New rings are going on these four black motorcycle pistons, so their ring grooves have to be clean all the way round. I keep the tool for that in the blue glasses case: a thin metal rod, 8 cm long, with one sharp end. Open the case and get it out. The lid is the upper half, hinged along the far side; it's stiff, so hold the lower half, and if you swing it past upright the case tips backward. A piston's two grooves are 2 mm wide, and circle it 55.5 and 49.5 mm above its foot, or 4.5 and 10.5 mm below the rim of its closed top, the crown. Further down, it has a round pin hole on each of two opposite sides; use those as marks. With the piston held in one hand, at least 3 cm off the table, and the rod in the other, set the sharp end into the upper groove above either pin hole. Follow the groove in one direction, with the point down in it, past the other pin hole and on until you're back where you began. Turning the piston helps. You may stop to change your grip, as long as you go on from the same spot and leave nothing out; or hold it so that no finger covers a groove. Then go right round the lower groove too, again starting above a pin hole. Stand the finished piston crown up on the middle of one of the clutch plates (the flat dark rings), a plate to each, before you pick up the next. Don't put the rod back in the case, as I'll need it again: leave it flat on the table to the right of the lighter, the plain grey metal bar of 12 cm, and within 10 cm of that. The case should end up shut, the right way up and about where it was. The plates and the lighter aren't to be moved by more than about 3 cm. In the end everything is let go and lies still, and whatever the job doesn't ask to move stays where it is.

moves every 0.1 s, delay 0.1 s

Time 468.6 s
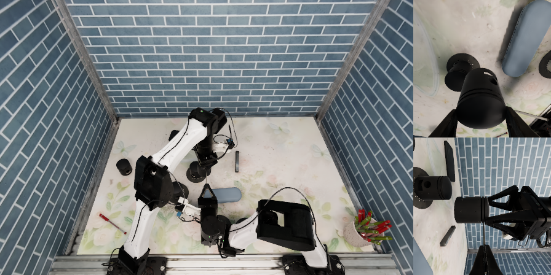C550 R499686346498500600497400500002 L497685368499600500533501405056

R504504501 L501500498
R502499500
R500496500
R499497500
R499497500
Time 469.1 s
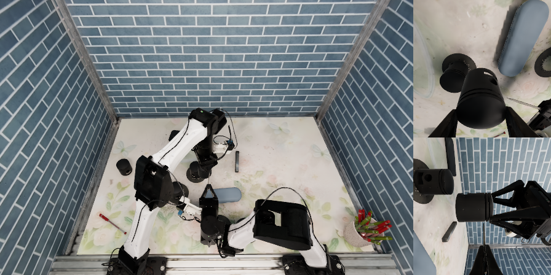C550 R501688347501500600497400500002 L497685367499600498533499405056

R499498500
hold
hold
hold
hold
